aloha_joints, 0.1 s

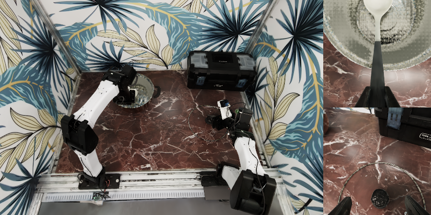R joints -17 57 28 -11 -32 -24, 301 -302 133, 77 31 -55, 37 -93 0, 72. L joints -25 105 102 -78 -8 -23, 356 168 185, 21 6 -98, -1 -100 -6, 19. Camera -125 -4 930, 51 -1 -86, -2 -100 0
[-0.438, 1.825, 1.788, -1.354, -0.134, -0.405, 0.21, -0.297, 0.988, 0.489, -0.187, -0.552, -0.416, 0.77]

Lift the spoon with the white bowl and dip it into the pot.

[-0.427, 1.835, 1.807, -1.356, -0.079, -0.402, 0.00, -0.297, 0.988, 0.489, -0.187, -0.552, -0.416, 0.78]
